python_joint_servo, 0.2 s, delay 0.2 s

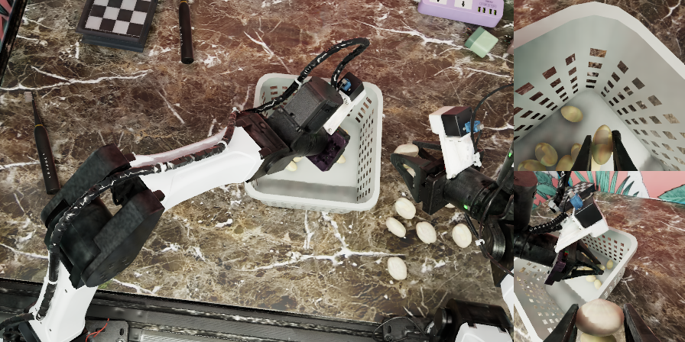R joints -9 47 27 -20 -42 -15, 263 -232 165, 68 56 -48, 53 -82 -22, 40. L joints -50 124 87 -10 5 -8, 338 -144 64, 34 -58 -74, -74 -65 17, 17. Camera -10 -7 883, 33 0 -94, -1 -100 -1
right.servo_j([-0.156, 0.828, 0.477, -0.342, -0.730, -0.256])
right.gripper.move(0.040)
left.servo_j([-0.874, 2.164, 1.515, -0.179, 0.085, -0.143])
left.gripper.move(0.017)

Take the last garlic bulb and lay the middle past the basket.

right.servo_j([-0.169, 0.827, 0.498, -0.358, -0.729, 0.779])
right.gripper.move(0.000)
left.servo_j([-0.870, 2.222, 1.498, -0.106, 0.087, -0.143])
left.gripper.move(0.030)
